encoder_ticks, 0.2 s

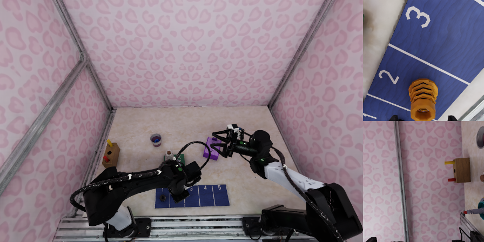R joints 15 74 33 38 -55 90, 293 -82 258, 34 94 -4, -7 -2 -100, 79. L joints -60 89 54 -55 0 0, 125 84 61, 0 0 -100, -87 -50 0, 43. Camera -115 61 884, 64 0 -77, -1 -100 -1
2216,2887,2423,2477,1421,3077,79,1363,3061,2667,1424,2047,2053,43

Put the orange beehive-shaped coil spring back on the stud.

2216,2887,2423,2477,1421,3077,80,1364,3061,2634,1465,2047,2045,43
